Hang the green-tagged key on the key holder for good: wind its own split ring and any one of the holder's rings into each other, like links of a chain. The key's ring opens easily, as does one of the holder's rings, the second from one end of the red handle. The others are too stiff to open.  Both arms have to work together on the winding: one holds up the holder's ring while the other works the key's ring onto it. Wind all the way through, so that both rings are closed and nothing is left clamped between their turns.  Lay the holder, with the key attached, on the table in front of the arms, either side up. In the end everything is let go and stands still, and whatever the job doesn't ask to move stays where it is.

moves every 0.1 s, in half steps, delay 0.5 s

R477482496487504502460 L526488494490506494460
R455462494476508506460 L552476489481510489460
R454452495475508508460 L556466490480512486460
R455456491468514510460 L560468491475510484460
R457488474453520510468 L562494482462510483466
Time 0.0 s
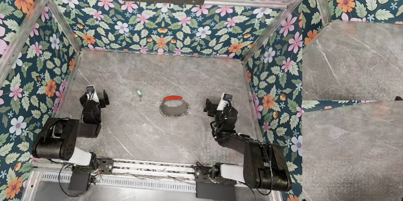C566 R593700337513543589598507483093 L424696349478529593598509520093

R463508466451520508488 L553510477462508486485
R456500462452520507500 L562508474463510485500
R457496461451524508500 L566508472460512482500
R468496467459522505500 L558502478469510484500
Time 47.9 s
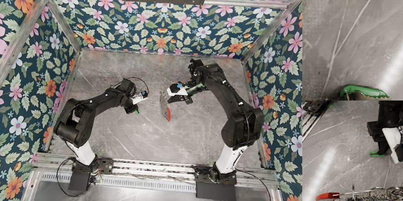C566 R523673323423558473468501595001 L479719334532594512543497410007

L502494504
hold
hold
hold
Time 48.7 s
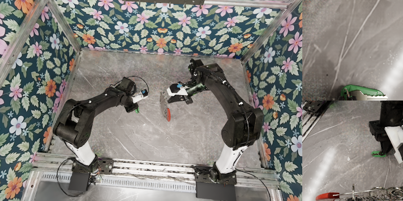C566 R523673323423558473468501595001 L480717336532594514543499410007

hold
hold
hold
hold
hold
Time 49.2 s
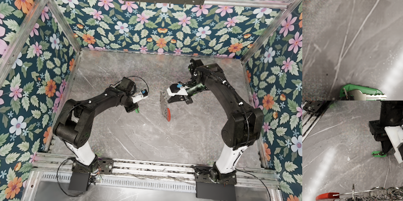C566 R523673323423558473468501595001 L480716336532594514543499410002

hold
L500502500
L499502502
L497502503
L496502505
L496502505
L497502503
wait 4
L502502501498500499514
L502502501498500499506
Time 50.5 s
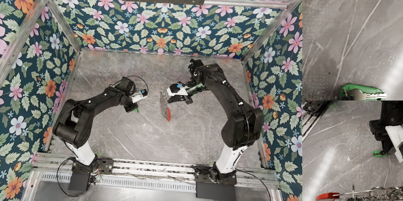C566 R523673323423558473468501595001 L479716337532594515543499410002

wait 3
L501504498
L501504498
L500504500
L499506502
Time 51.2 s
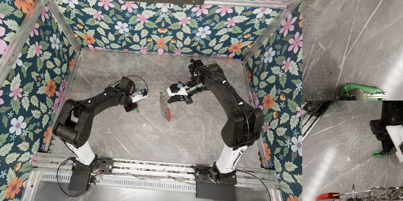C566 R523673323423558473468501595001 L479716337532594515544500410006

L499506502
L497506503
hold
hold
hold
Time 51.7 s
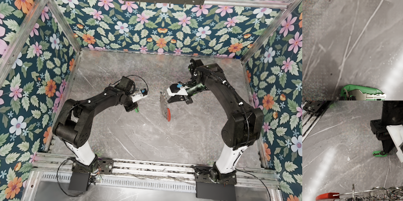C566 R523673323423558473468501595001 L479716337532593515543499410006

hold
hold
hold
hold
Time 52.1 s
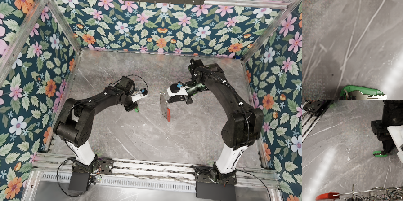C566 R523673323423558473468501595001 L479717338532594514544499410006

hold
L500498500507500504500
L500498500515500507500
L500498500524500512500
L498498499530498515500
L502488501537498515500
L499486504540498515500
L496488507538496514500
L495488509535494514500
L495488509526494509500
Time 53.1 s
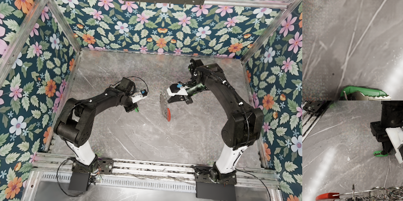C566 R523673323423558473468501595001 L479718337528594519543505410006

L495488509519494506500
L494488508512494502500
L495490503510494501500
L497490503508496499500
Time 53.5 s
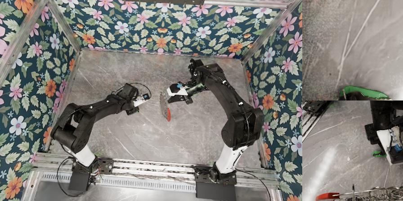C566 R523673323423558473468501595001 L479718337522592532540522411006

L499490502508496499500
L499490502507496501500
L500490500
L503492503
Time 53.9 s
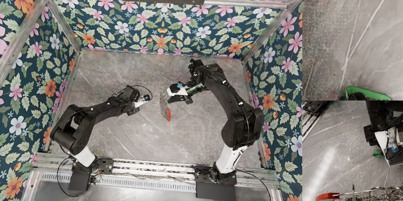C566 R523673323423558473468501595001 L479718337520591536540526412006

L503494503
hold
hold
hold
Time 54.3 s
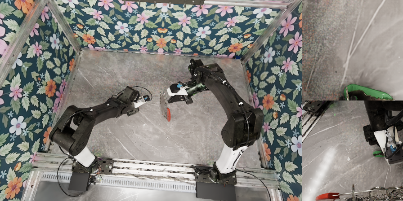C566 R523673323423558473468501595001 L478717337519590539541529413006

hold
hold
hold
hold
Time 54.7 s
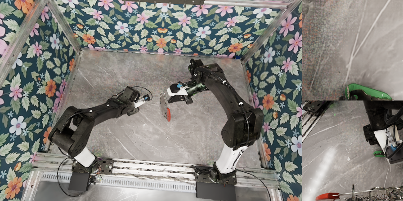C566 R523673323423558473468501595001 L478717338519590540541530414006

hold
hold
hold
hold
hold
hold
L500500500498500499494
L500500500500500500494
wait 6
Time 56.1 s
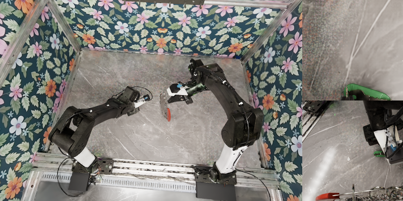C566 R523673323423558473468501595001 L479717338519590540541530414001

hold
L500500500500500500514
L500500500500500500506
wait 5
L500502500
L500504503
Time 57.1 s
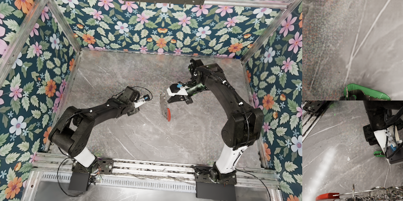C566 R523673323423558473468501595001 L479717338519590540541530414004

L500504503
L500504503
L500504503500500500496
L500504503
L500504503
L499504502
L500504500
L500504500
L500504500
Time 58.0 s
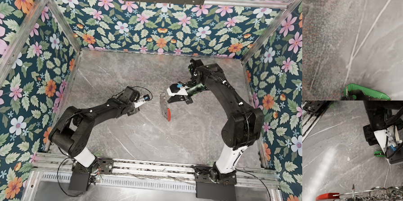C566 R523673323423558473468501595001 L479717338519589541542530414001

L498504499
L500504500
L498504499
L500504500
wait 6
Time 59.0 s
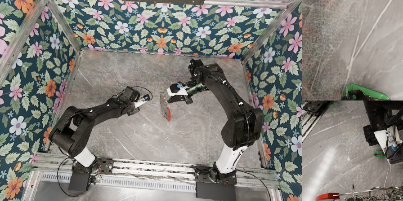C566 R523673323423558473468501595001 L479717338519589541542530414001

hold
L498472487
L498442475
L499420467500502500499
L504398467508502496499
L508398475524506494499
L506410474534510494499
L506426471541514495499
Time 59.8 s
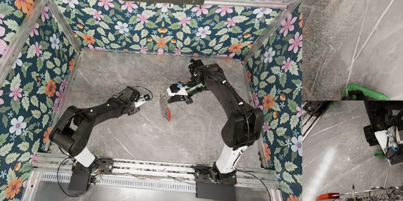C566 R523673323423558473468501595001 L478716337518590539541529414001

L508434472545516496499
L517432483551518496499
L522424493555518494499
L525422495557518491499
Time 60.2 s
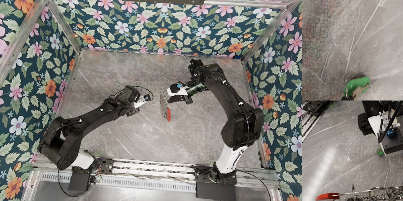C566 R523673323423558473468501595001 L480702333522586546538535415001

L526420494559518490499
L529420493559518490499
L531416495560516488499
L531414495562512489499
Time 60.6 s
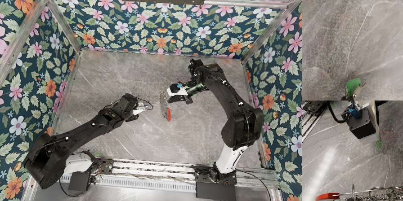C566 R523673323423558473468501595001 L482696326528577558529551419001

L529410491562506492499
L529404488563500493499
L526400485563492493499
L522400487563486493499
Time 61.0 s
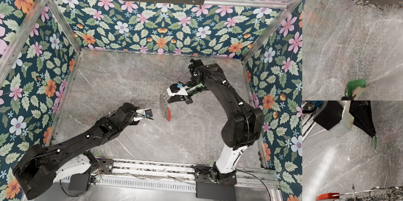C566 R523673323423558473468501595001 L486690323536562570520568429001

L519402487562482495499
L521414491562480495499
L521426494561478496499
L529436503551480501499
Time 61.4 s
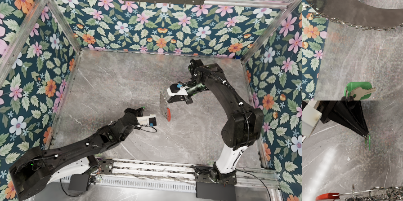C566 R523673323423558473468501595001 L493682319542543580513584447001

L531436510543480502499
L522432514532484496499
L524428515526486491499
L521438515522490490499
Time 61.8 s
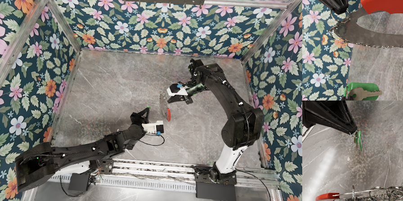C566 R523673323423558473468501595001 L501675315539522589509596473001

L522450514516492493499
L518460510512494495499
L515460507511494493499
L515462507509496492499
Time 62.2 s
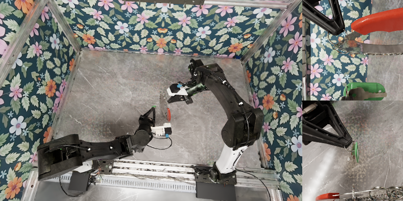C566 R523673323423558473468501595001 L506673316533510594501599488001

L515468507509496492499
L513470506509496492499
L512470505508496491499
L507468504506496490499
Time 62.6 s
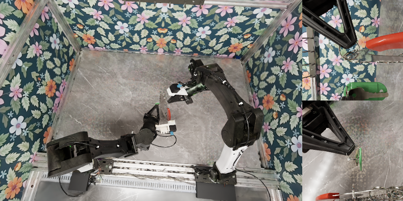C566 R523673323423558473468501595001 L510671318530507595498600494001

L502464501506498487499
L500466500506498487499
L498470499505498488499
L498472499503498487499
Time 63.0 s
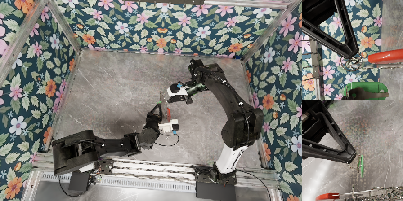C566 R523673323423558473468501595001 L513671320529506595495600496001

L498472499503498487499
L498472499503498487499
L498476499503500490499
L498482499502500491499
